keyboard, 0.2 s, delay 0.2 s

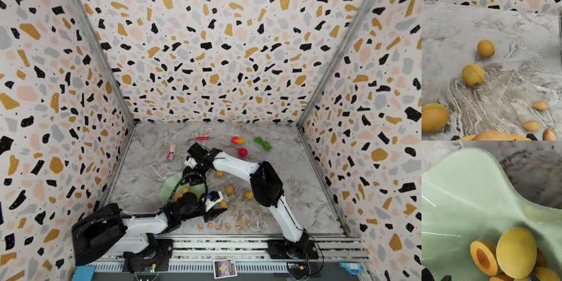R -109 802 403, -59 78 -21, 74 63 23, 52. L 58 759 284, 90 31 30, 32 -1 -95, 45. Camera 876, 1 76 65, 100 -1 0

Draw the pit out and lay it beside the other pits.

R> d36 r26 s7 q1 j2 L> x1
